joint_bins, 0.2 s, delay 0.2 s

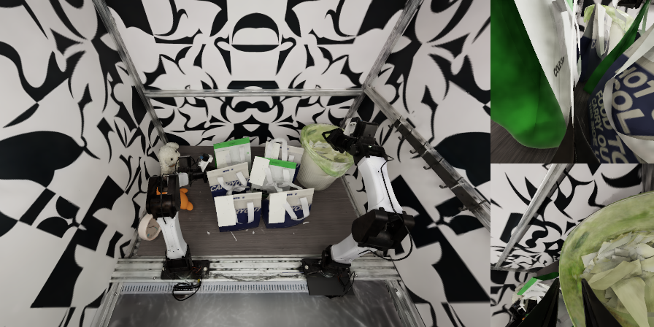R joints -11 92 97 -35 -24 34, 472 -329 356, 85 25 -46, -14 -75 -65, 31. L joints 7 118 68 9 70 29, 457 192 115, 33 -91 -24, -90 -38 21, 0. Camera -118 61 893, 63 -2 -78, -1 -100 1

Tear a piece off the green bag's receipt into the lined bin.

130 127 119 177 94 151 86 127 110 152 87 128 128 0
